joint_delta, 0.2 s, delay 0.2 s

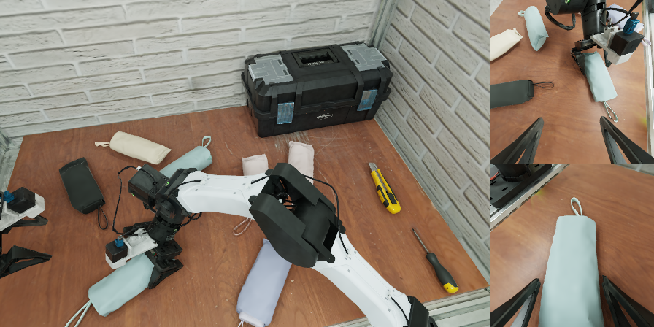R joints 50 141 112 -45 -42 -66, 251 167 24, -39 59 -71, 85 53 -2, 90. L joints 25 100 78 -78 39 105, 298 329 142, 15 -63 -77, -97 -24 1, 81. Camera -41 -1 701, 61 -13 -78, -21 -98 0

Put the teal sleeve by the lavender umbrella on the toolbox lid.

R501502498502504507439 L500500500500500500499
